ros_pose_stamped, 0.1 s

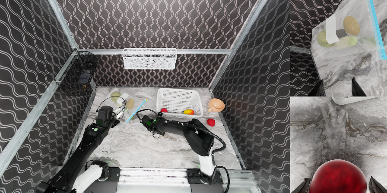R 303 -36 32, 46 -18 -87, -32 -95 2, 80. L 311 255 219, 81 0 -59, -46 -63 -63, 40. Camera -97 38 884, 64 2 -77, 2 -100 -1
right_pose: {position: {x: 0.3030, y: -0.0356, z: 0.0316}, orientation: {x: 0.955, y: -0.156, z: 0.248, w: 0.052}}
right_gripper: {position: 0.0803}
left_pose: {position: {x: 0.3111, y: 0.2549, z: 0.2187}, orientation: {x: -0.806, y: 0.381, z: -0.408, w: 0.196}}
left_gripper: {position: 0.0397}

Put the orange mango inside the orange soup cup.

right_pose: {position: {x: 0.2988, y: -0.0351, z: 0.0587}, orientation: {x: 0.955, y: -0.156, z: 0.248, w: 0.053}}
right_gripper: {position: 0.0806}
left_pose: {position: {x: 0.3113, y: 0.2552, z: 0.2187}, orientation: {x: -0.806, y: 0.381, z: -0.408, w: 0.196}}
left_gripper: {position: 0.0399}
